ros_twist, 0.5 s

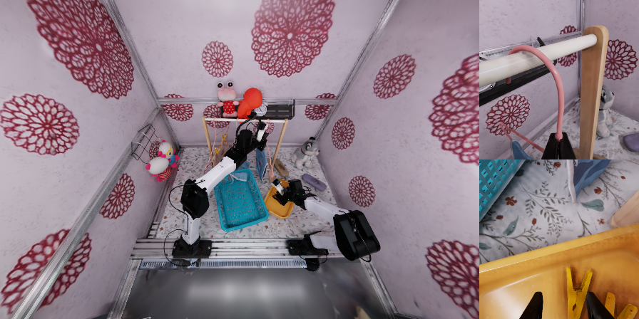R 283 -179 49, 45 44 -78, 69 -73 -1, 39. L 475 -92 384, 69 -72 -5, -73 -68 -9, 4. Camera -112 56 891, 63 0 -77, 0 -100 0

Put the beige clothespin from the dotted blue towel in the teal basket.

right_twist: {linear: {x: 0.000, y: 0.000, z: 0.000}, angular: {x: 0.00, y: 0.00, z: 0.00}}
right_gripper: {position: 0.040}
left_twist: {linear: {x: 0.001, y: 0.000, z: 0.000}, angular: {x: 0.00, y: 0.00, z: 0.00}}
left_gripper: {position: 0.004}
